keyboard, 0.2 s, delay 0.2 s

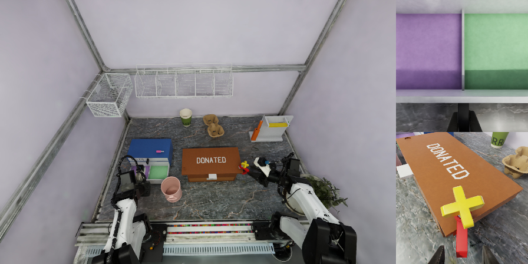R 263 761 366, -75 44 49, 52 -5 85, 37. L -291 842 321, -1 84 54, 100 0 1, 9. Camera 888, -1 77 63, 100 1 0

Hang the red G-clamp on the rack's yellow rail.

R> a3 f2 x1 L> x6
